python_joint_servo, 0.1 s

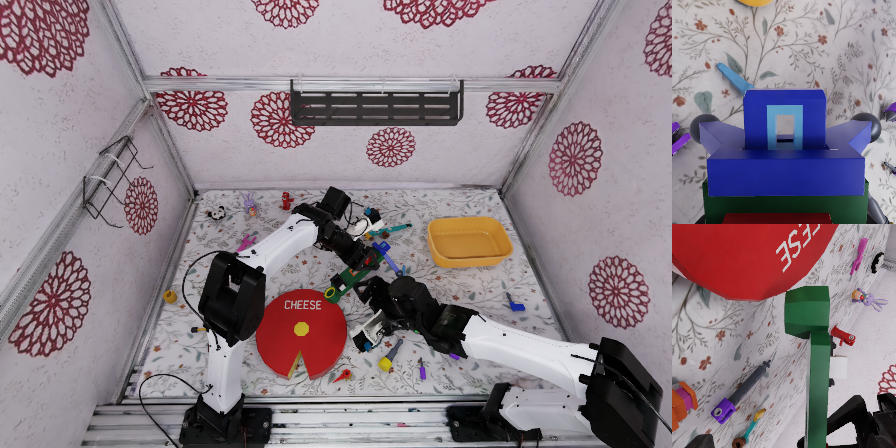R joints 51 74 41 -4 6 -99, 251 -20 147, 60 55 -58, 24 57 79, 72. L joints -31 117 99 -47 39 16, 354 -32 151, -5 -71 -70, -82 -37 43, 60. Camera -129 61 885, 64 -1 -77, -1 -100 0
right.servo_j([0.882, 1.283, 0.717, -0.066, 0.108, -1.723])
right.gripper.move(0.072)
left.servo_j([-0.539, 2.049, 1.735, -0.826, 0.687, 0.279])
left.gripper.move(0.060)

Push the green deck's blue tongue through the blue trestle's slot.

right.servo_j([0.892, 1.306, 0.714, 0.037, 0.156, -1.761])
right.gripper.move(0.073)
left.gripper.move(0.048)
